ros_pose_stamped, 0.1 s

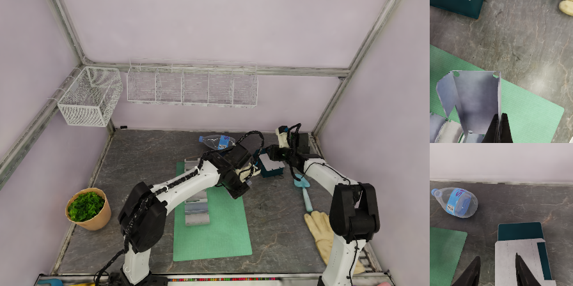R 554 -166 138, 69 39 -61, 33 -92 -22, 40. L 319 -20 161, 20 -42 -89, -83 -56 8, 1. Camera -95 85 881, 66 1 -75, 7 -100 6
right_pose: {position: {x: 0.5540, y: -0.1662, z: 0.1384}, orientation: {x: -0.891, y: -0.104, z: -0.407, w: 0.171}}
right_gripper: {position: 0.0396}
left_pose: {position: {x: 0.3192, y: -0.0200, z: 0.1614}, orientation: {x: 0.861, y: -0.449, z: 0.191, w: 0.144}}
left_gripper: {position: 0.0008}

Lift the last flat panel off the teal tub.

right_pose: {position: {x: 0.5794, y: -0.1725, z: 0.1043}, orientation: {x: -0.916, y: -0.132, z: -0.363, w: 0.112}}
right_gripper: {position: 0.0400}
left_pose: {position: {x: 0.2874, y: 0.0050, z: 0.1644}, orientation: {x: 0.854, y: -0.479, z: 0.167, w: 0.116}}
left_gripper: {position: 0.0000}
